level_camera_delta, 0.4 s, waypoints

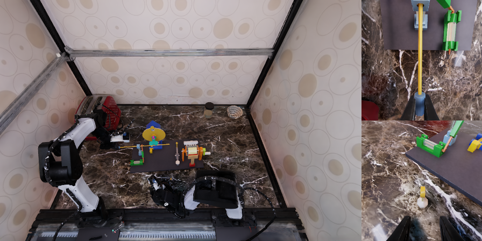R -135 864 272, -61 52 60, 70 -1 72, 38. L -349 777 452, 25 97 2, 8 0 -100, 12. Camera 885, 0 77 64, 100 0 0

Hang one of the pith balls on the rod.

R485503513501500502501 L500500500500500500488
